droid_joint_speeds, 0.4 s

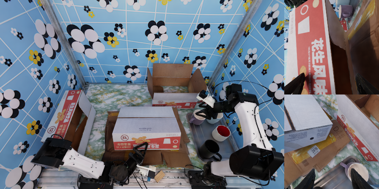R joints -13 81 83 -77 -40 -67, 295 -261 263, 34 58 -74, 86 -51 -1, 59. L joints -100 58 7 46 -62 88, 103 47 186, 78 -62 -6, -3 7 -100, 84. Camera -124 62 886, 64 1 -76, 2 -100 1

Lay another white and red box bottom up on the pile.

[0.79, -0.30, -0.29, 0.64, 0.42, 0.56, 0.36, -0.08, 0.03, 0.11, -0.85, 0.10, -1.02, 0.00]
